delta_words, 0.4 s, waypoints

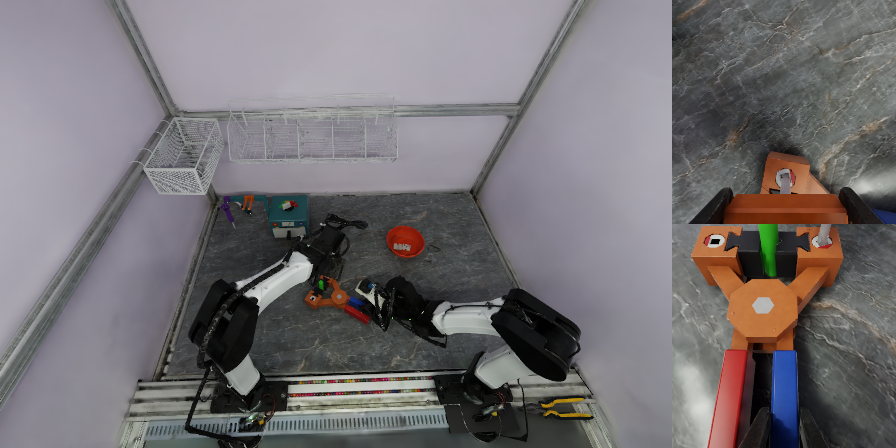R 89 841 344, -69 64 35, 49 4 87, 16. L -25 774 449, 13 89 44, 95 2 -33, 66. Camera 873, 0 78 63, 100 0 0

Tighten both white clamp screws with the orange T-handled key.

R right 6 down 1 away 9 tipaway 1 ccw 2 tipright 1 close 16 L right 4 up 2 away 2 tipaway 2 cw 24 close 16
